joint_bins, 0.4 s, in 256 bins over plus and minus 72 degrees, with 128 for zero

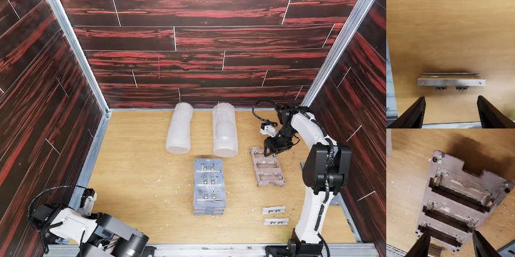R joints -2 119 104 -79 -11 -24, 384 -288 102, -7 18 -98, 36 -91 -19, 51. L joints 69 62 34 -55 18 68, 110 440 57, 32 -1 -95, -1 -100 1, 61. Camera -111 57 890, 63 0 -78, 0 -100 -1

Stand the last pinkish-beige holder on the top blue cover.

122 128 126 131 114 64 147 128 128 128 128 128 128 177
